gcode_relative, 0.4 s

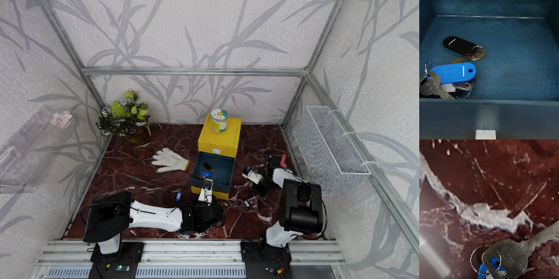R 277 -307 14, 20 25 -95, 79 -61 0, 38. L 221 -68 114, 90 -19 -39, -21 -98 -1, 12. Camera -122 -65 887, 64 -1 -77, 0 -100 1

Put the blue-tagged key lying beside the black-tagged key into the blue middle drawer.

T1 G91 G1 X0.8 Y0.6 Z2.0 A0.4 B0.0 C-0.3 S0.0
T2 G91 G1 X0.0 Y0.0 Z0.0 A0.0 B0.0 C0.0 S0.0
